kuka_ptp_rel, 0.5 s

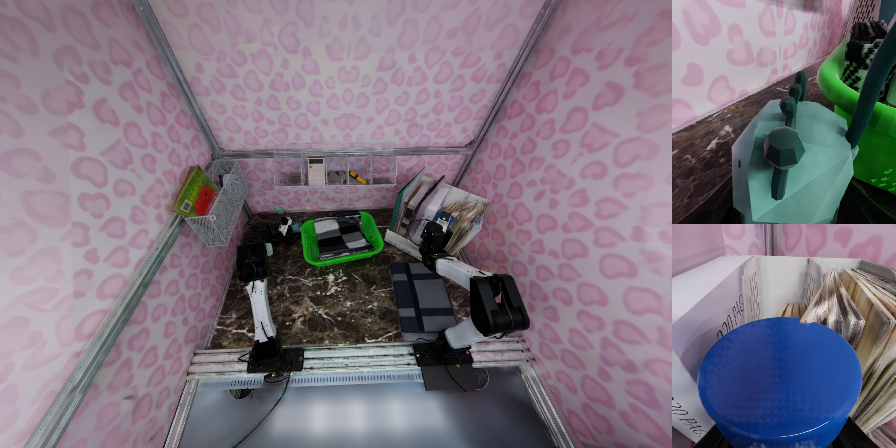R joints 4 90 46 27 43 9, 437 -383 197, 76 -62 -21, -63 -78 3, 56. L joints 11 145 90 30 65 19, 577 265 38, 56 -81 -18, -81 -58 6, 62. Camera -108 66 898, 64 0 -77, -3 -100 -2

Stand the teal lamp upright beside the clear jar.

R: PTP_REL {A1 -0.04, A2 -3.56, A3 3.95, A4 -7.31, A5 -1.29, A6 -0.44}
R: GRIP(49.3)
L: PTP_REL {A1 1.30, A2 -1.30, A3 -1.05, A4 -2.03, A5 1.40, A6 2.00}
L: GRIP(54.6)
